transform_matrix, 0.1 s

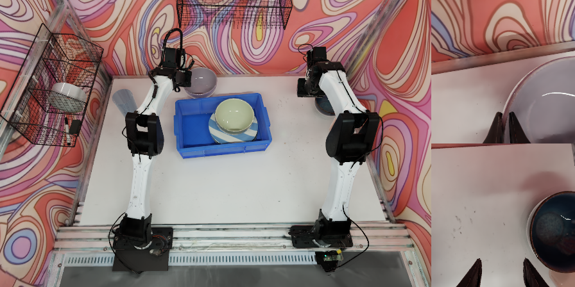R 536 -323 121, 40 -17 -90, -15 -98 12, 42. L 648 186 95, 65 -15 -75, -18 -98 4, 10. Camera -113 47 896, 48 1 -88, -1 -100 -1
right matrix: 0.903 -0.153 0.403 0.536 -0.090 -0.981 -0.171 -0.323 0.421 0.118 -0.899 0.121; gripper: 0.042
left matrix: 0.742 -0.179 0.646 0.648 -0.107 -0.983 -0.149 0.186 0.661 0.042 -0.749 0.095; gripper: 0.010

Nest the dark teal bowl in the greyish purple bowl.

right matrix: 0.902 -0.153 0.403 0.536 -0.090 -0.981 -0.171 -0.323 0.422 0.118 -0.899 0.121
left matrix: 0.733 -0.196 0.652 0.640 -0.109 -0.979 -0.172 0.196 0.672 0.055 -0.739 0.126; gripper: 0.000
